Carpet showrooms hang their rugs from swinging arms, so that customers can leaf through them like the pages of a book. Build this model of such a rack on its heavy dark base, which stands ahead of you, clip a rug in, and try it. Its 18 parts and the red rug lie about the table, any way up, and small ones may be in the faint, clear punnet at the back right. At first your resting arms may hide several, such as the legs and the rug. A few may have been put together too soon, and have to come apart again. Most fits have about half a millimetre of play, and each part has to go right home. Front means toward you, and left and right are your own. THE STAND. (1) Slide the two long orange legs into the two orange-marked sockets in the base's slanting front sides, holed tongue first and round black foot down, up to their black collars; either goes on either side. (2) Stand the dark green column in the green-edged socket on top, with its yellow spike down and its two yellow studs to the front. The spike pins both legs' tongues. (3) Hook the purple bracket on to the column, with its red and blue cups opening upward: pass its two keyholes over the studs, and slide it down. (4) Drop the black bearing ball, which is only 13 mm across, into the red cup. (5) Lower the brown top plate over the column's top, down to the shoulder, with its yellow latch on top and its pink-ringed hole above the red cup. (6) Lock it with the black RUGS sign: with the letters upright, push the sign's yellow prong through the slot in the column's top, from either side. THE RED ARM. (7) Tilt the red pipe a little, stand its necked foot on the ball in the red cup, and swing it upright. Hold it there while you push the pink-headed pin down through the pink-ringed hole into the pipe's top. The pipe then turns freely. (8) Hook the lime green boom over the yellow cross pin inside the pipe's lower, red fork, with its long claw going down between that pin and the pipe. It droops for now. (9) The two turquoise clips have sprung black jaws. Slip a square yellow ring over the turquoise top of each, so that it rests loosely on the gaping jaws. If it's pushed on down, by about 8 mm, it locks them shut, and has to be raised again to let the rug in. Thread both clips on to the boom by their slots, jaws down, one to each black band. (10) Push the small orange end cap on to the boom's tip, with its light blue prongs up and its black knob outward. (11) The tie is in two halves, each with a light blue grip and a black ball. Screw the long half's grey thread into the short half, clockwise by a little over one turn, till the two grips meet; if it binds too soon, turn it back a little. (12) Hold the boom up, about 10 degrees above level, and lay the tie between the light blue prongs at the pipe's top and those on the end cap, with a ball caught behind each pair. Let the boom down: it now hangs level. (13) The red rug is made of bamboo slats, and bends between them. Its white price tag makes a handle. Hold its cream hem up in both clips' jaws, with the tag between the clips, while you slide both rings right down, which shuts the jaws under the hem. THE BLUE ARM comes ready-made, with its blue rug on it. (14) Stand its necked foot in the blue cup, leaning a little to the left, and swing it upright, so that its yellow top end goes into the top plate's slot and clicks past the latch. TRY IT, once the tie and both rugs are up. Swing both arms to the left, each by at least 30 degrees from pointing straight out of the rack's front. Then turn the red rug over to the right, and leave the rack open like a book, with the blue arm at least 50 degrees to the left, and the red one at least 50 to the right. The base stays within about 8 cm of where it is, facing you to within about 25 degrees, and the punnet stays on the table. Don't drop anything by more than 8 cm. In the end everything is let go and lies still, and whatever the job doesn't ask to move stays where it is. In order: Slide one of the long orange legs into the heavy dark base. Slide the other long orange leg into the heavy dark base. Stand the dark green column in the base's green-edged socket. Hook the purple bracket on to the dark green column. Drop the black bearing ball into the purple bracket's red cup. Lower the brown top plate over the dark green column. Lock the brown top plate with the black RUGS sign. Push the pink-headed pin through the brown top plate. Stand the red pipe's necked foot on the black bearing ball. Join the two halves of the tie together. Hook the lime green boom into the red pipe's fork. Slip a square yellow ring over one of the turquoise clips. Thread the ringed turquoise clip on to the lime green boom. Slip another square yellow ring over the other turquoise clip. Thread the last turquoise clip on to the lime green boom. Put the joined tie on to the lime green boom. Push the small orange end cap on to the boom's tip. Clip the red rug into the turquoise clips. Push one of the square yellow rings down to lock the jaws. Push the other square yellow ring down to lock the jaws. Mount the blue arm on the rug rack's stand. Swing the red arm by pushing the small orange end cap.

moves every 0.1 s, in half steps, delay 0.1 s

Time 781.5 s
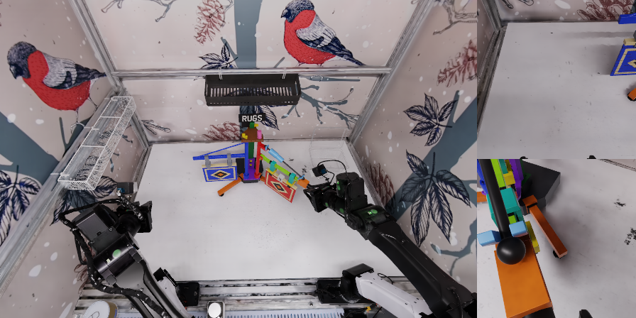C549 R562669359461560570587499549028 L425647332498549587600501502032

R489434548524444511506
R488438545524448511506
R479442528524454511500
R474442523524458511500
